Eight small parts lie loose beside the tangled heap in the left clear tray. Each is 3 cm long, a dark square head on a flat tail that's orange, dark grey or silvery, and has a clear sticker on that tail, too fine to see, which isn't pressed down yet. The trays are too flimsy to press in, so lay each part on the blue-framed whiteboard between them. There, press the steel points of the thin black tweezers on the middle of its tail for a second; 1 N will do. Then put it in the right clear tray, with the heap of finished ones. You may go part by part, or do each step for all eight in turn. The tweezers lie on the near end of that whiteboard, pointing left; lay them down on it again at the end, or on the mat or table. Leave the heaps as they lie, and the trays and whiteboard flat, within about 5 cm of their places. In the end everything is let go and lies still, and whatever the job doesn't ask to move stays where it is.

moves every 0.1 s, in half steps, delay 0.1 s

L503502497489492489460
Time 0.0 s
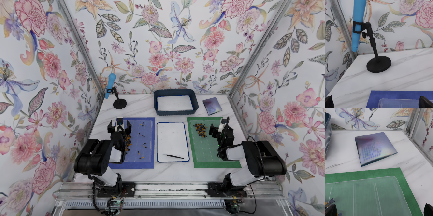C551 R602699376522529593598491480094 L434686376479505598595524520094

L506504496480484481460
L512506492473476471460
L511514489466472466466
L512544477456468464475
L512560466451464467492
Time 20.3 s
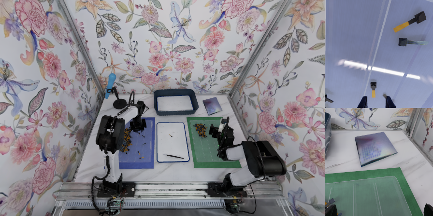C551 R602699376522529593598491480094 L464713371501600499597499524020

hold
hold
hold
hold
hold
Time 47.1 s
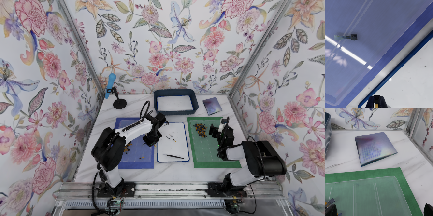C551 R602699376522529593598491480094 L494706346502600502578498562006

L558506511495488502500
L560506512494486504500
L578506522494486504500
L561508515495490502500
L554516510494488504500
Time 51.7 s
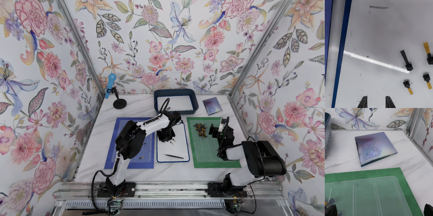C551 R602699376522529593598491480094 L506711351497600495597504524020

L445470512508564492500
L447472513508564490500
L447472513508564490500
L445474512509564493500
L447474513509564493500
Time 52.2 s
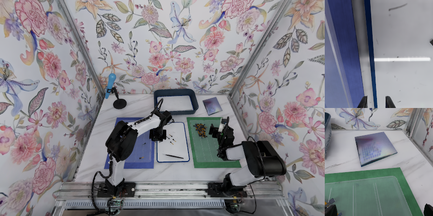C551 R602699376522529593598491480094 L494710350497600495599502490020

L445474512509564493500
L443476513509564493500
L444478514509564493500
L449480513509564493500
L466480514511548494500
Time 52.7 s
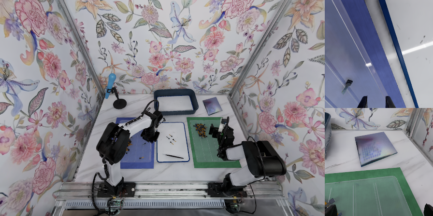C551 R602699376522529593598491480094 L483710350498600494590499457020

L472486514511548494500
L475488513511546494500
L477490514510542496500
L479490515510540496500
L484490517511540494500
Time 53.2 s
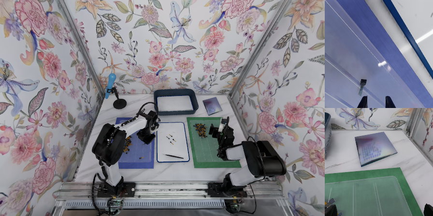C551 R602699376522529593598491480094 L478712349498600494577498436020

L484492517511538494500
L487488516510530496500
L490490518510532496500
L493492517510536496500
L491496516510538496500
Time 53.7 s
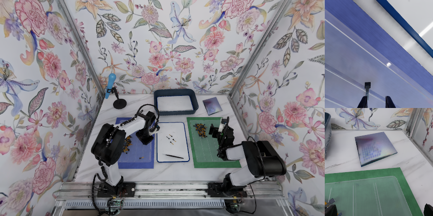C551 R602699376522529593598491480094 L476714349499600495563497423020

L493492517510528496500
L495488517510518496500
L497484518510510496500
L496484516510506498500
L495484513510504498500
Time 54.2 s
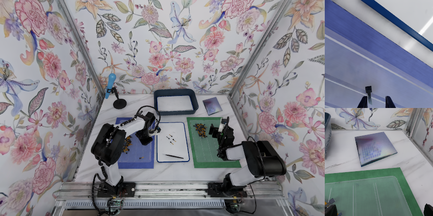C551 R602699376522529593598491480094 L476715350499600495554497416020

L495484513510504498500
L497484512508502497500
L498488510507502499500
L500494506
L501498503
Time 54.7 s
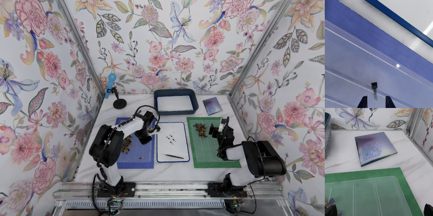C551 R602699376522529593598491480094 L475713351500600499553500415020

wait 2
L499508502500494500500
L497514503500488500500
L495516502498488499500
L494520500497488501500
L496522498497492501500
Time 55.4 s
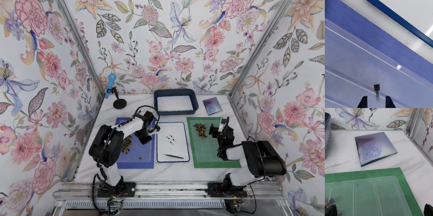C551 R602699376522529593598491480094 L474714352500600501555501417020

L499526497497494501500
L499528497497494501500
L499528497496494500500
L499524497495494502500
L500522496495496502500
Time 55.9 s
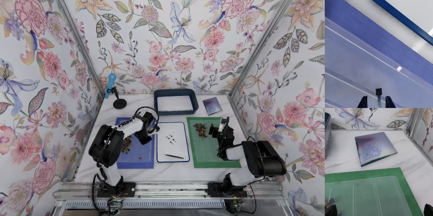C551 R602699376522529593598491480094 L475715352501600502556501417020

L498520495495496502500
L497520492493496501500
L497520492492496503500
L497518492492496503500
L498516495495496502500
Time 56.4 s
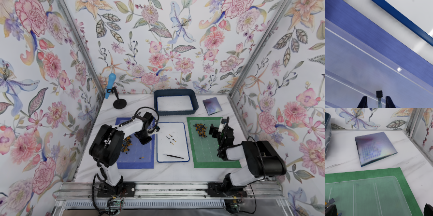C551 R602699376522529593598491480094 L474717352500600501556501417020

L500510496
L499504497
hold
hold
hold
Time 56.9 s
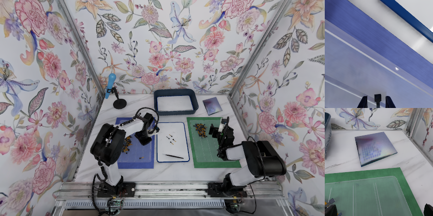C551 R602699376522529593598491480094 L474718352500600500557500418020

hold
hold
L500502500
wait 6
L500500500498500499486
L500500500500500500486
L500500500500500500493
hold
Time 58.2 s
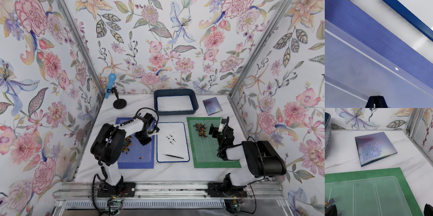C551 R602699376522529593598491480094 L474718352500600500557500418006

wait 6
L503486499
L503476499
L503462499
L504448502
L510440506503516499500
L517438505503532497500
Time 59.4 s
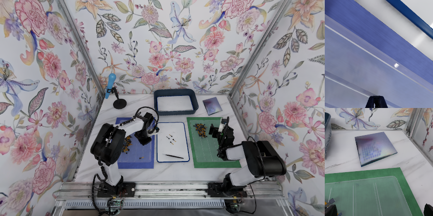C551 R602699376522529593598491480094 L474716351499600498557499418006

L527442503503546497500
L536444502503554497500
L554454501503558497500
L566462504503558497500
L572476504501558498500
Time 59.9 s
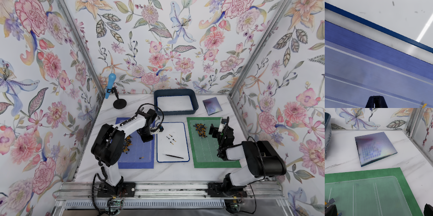C551 R602699376522529593598491480094 L481708353500600500532500405006

L575488503500558500500
L573494502497558501500
L574492500498558499500
L576488504500558500500
L576488504500558500500
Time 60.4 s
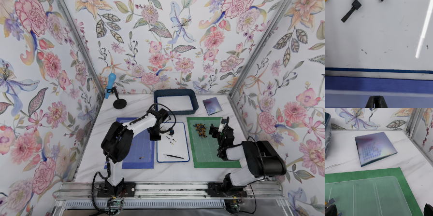C551 R602699376522529593598491480094 L496708354499600500498500400006

L575492503498558499500
L571496501497558501500
L557504498497558501500
L550508495497558501500
L535514493497558501500
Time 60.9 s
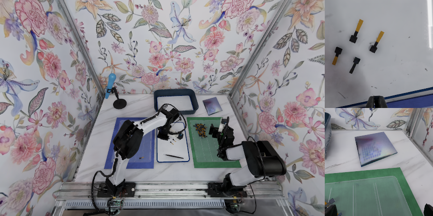C551 R602699376522529593598491480094 L509709356499600500465500406006

L528516496498560499500
L519518497498556499500
L517516501501548498500
L515516500502542496500
L513516499502536496500
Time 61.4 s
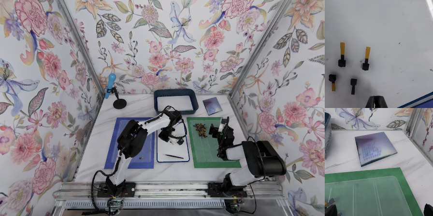C551 R602699376522529593598491480094 L511713356499600500440499420006

L509520495501526498500
L507522494498516499506
L507522494498510499500
L509516495498508499500
L507512494498506499500
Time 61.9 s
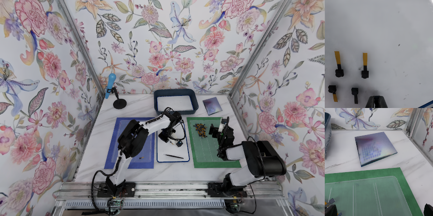C551 R602699376522529593598491480094 L511716356499600501433500426006

L508506492498506499500
L506506492
L504506491
L504506491
L506504492
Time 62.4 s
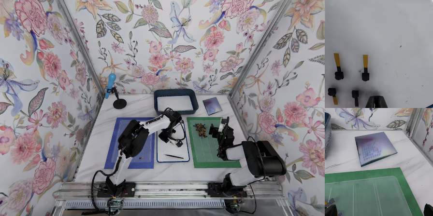C551 R602699376522529593598491480094 L512717356500600501432500426006

L505504493
L502502494
hold
hold
hold
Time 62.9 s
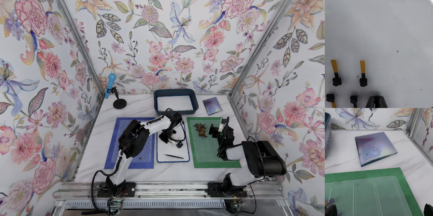C551 R602699376522529593598491480094 L512717355500600500431500427006

hold
L500488500500500500514
L499476502500500500510
L499462502500500500505
L501448503
L492442514503484499500
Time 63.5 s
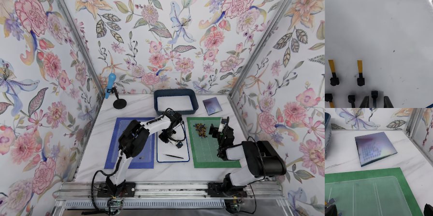C551 R602699376522529593598491480094 L512715355499600499431498428016

L482444523503468499500
L459448537503456499500
L440450555503448499500
L444454552505456498500
L442458556505460498500
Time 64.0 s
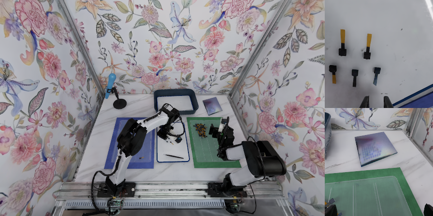C551 R602699376522529593598491480094 L505712361498600497447497415016

L443464554505464498500
L437464563505464498500
L450468553505470498500
L446474551505470498500
L444482550504470500500
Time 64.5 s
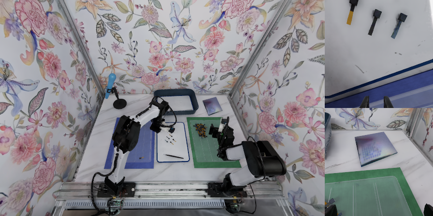C551 R602699376522529593598491480094 L494709370500600499464499407016

L434486559502466501500
L446486551502472501500
L444490552502470501500
L441490549499470502500
L435488557501466503500
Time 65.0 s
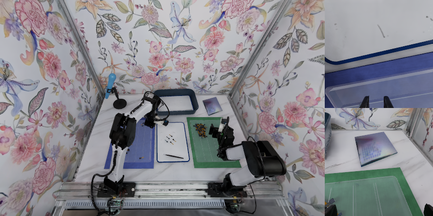C551 R602699376522529593598491480094 L484708379500600499479499402016

L443488548501470503500
L447494539501470503500
L455500531499472502500
L458502532501472503500
L458502532501474503500
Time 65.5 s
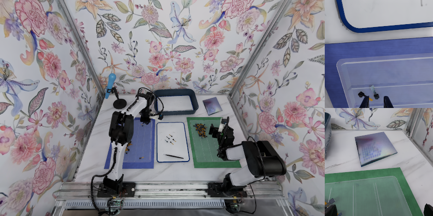C551 R602699376522529593598491480094 L475709388500600499495499400016

L464498528501476503500
L473498523502476501500
L477500519502476501500
L480504516501476503500
L482506516502476501500
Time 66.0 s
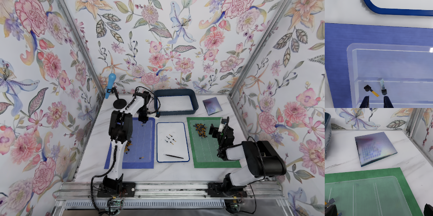C551 R602699376522529593598491480094 L471711390500600498506498400016

L482508518504474502500
L481504520504476502500
L483500519506480500500
L487500516504486502500
L489498515504488502500
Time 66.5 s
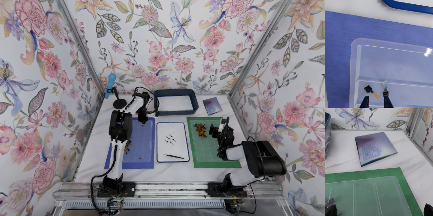C551 R602699376522529593598491480094 L470713391500600498514498401016

L490496513504490502500
L488496512504492502500
L489494515504492502500
L490492513504494502500
L493494512
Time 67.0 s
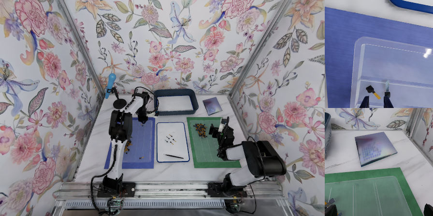C551 R602699376522529593598491480094 L470713392500600499518499402016

L494496504
hold
L496500498
L497502497
hold
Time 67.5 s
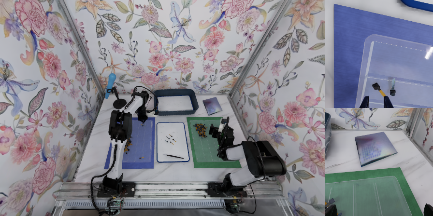C551 R602699376522529593598491480094 L469713393500600500519500402016

hold
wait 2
L499502497500486500500
L501502498500472500500
L499502497500458500500
L498504499500452500500
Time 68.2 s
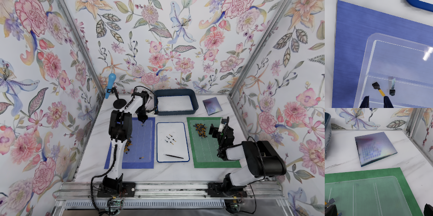C551 R602699376522529593598491480094 L469713393499600499528500404016

L498506499500450500500
L498506499500448500500
L496508498500446500500
L496510498500446500500
L496510498500446500500
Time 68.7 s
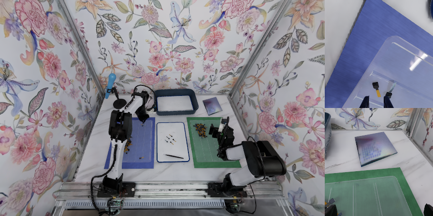C551 R602699376522529593598491480094 L469713393499600499555500417016

L496510500500446500500
L497510501501446498500
L497510501501446498500
L497516501501450498500
L501520503503456499500
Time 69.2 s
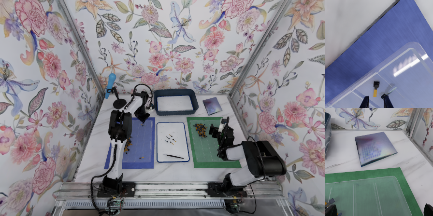C551 R602699376522529593598491480094 L468714393499600498578500438016

L501524503503460499500
L503520503503472499500
L502518505503482499500
L502522505503490499500
L503522503
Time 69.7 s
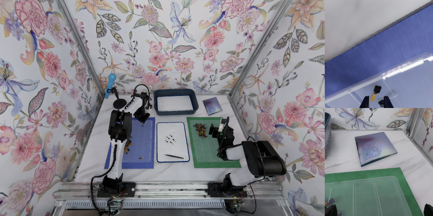C551 R602699376522529593598491480094 L468716393499600499587500451016

L502520501
L503514503
L501510503
L503510503
L503508503
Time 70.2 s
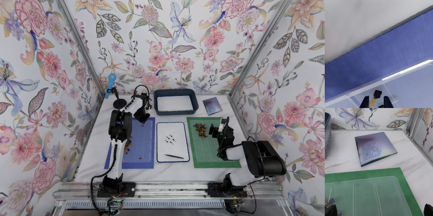C551 R602699376522529593598491480094 L468717393499600499588500452016

L502508501
L503506499
hold
hold
hold
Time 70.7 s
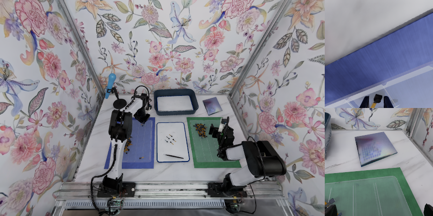C551 R602699376522529593598491480094 L468718393500600499588500453016

hold
hold
L501500498500500500490
L501500498500500500490
hold
hold
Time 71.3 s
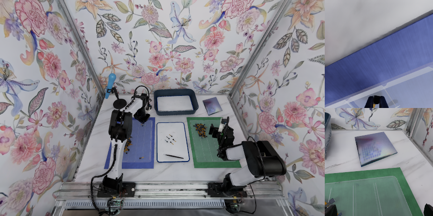C551 R602699376522529593598491480094 L468718393500600499588500453007

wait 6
L500486500
L500474500
L500460500
L500446500
L510440498501486498500
L518438492503472499500
L532442476503460499500
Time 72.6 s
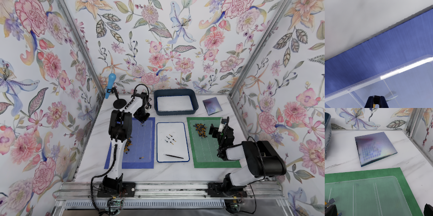C551 R602699376522529593598491480094 L468715392499600497591500458008

L545436465504452500500
L563436453507452499500
L567444443507454499500
L555456451507460499500
L555466456508460497500
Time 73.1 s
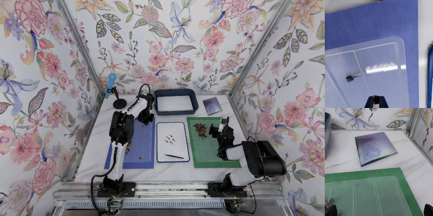C551 R602699376522529593598491480094 L478710381498600495598501482007

L559470457510458498500
L558468459510460496500
L567466459512462496500
L570466458512460496500
L562468461510462496500
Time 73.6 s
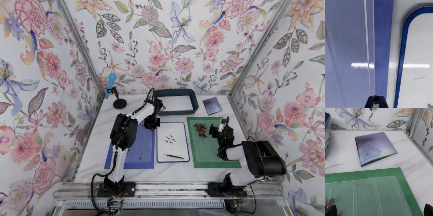C551 R602699376522529593598491480094 L489710370498600495600503503007

L563470457510460496500
L562470454510458496500
L560470456510460496500
L564470455510458496500
L565472453509456495500
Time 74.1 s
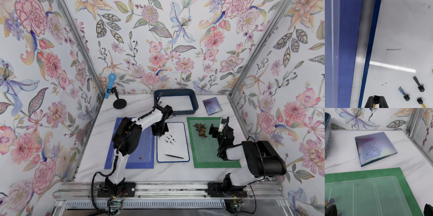C551 R602699376522529593598491480094 L502710359498600496597503524007

L555474462509460495500
L550484462508456497500
L544488468508454497500
L533488479508462497500
L528494486506460496500
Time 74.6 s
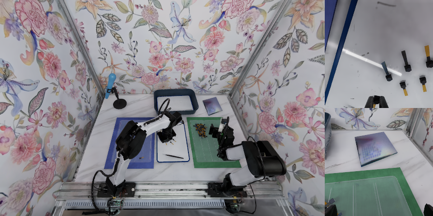C551 R602699376522529593598491480094 L511712349498600496589503546007

L520500493506456496500
L514496497506464496500
L511502500505468498500
L510502502505470498500
L507504503505472498500
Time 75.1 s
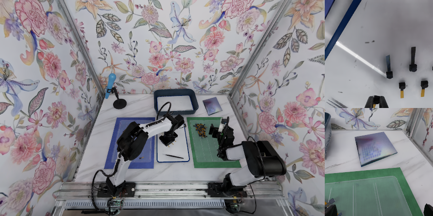C551 R602699376522529593598491480094 L513714348499600497576502565007

L506506502505476498500
L506508502503484499500
L507506505503492499500
L507508505
L506508502
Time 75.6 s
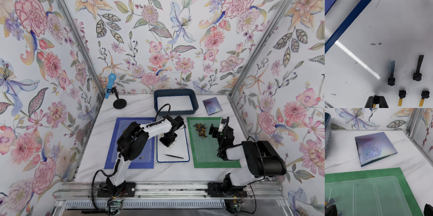C551 R602699376522529593598491480094 L514716348501600499569500572007

L502506501
hold
hold
hold
hold
L501490498501500503514
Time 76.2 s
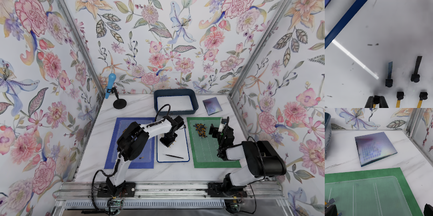C551 R602699376522529593598491480094 L514717349501600499569500573007

L501478498501500503514
L500462500502500501509
L501448503
L496448509503516499500
L493450512503532499500
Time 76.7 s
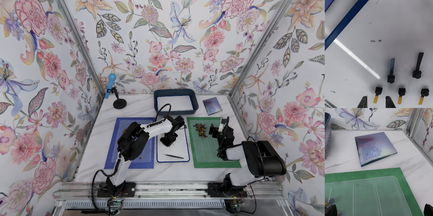C551 R602699376522529593598491480094 L514715348500600498569501572020

L484454517503546499500
L481454520503554499500
L471454529503556497500
L464454535506558496500
L457456541506558496500
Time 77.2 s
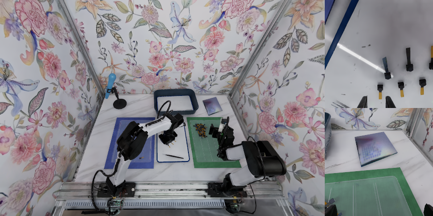C551 R602699376522529593598491480094 L511713350498600496586503550020

L453454545507560494500
L445458549506562496500
L441460553506562496500
L438462554506562496500
L440462555507564494500
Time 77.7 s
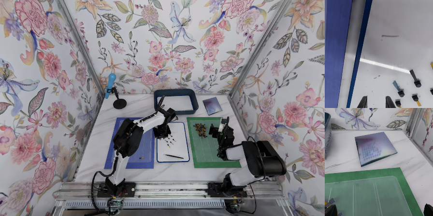C551 R602699376522529593598491480094 L500712358498600495598503521020

L442462556509564495500
L443462559509566495500
L443464559509566495500
L442466560509564495500
L440472560508564497500
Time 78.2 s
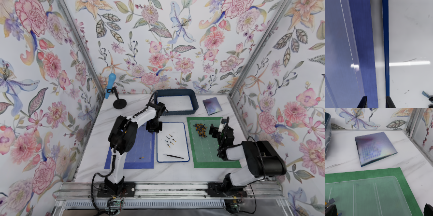C551 R602699376522529593598491480094 L488710368500600496599500487020

L439476559507564499500
L439482557504566500500
L438488556504566502500
L439494553502564501500
L443496548504562502500
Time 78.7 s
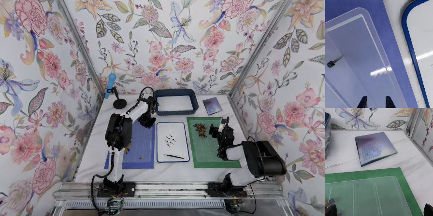C551 R602699376522529593598491480094 L477709378501600498589498455020

L461494536504548502500
L468496530504548502500
L472496530504546500500
L472498530504542500500
L473500528504540500500
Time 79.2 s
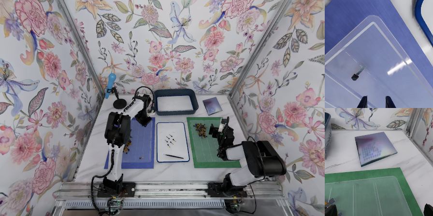C551 R602699376522529593598491480094 L471710382500600497574498433020

L478500528504538500500
L482500527506536500500
L485496526507530499500
L487498525507534499500
L487502525507538499500
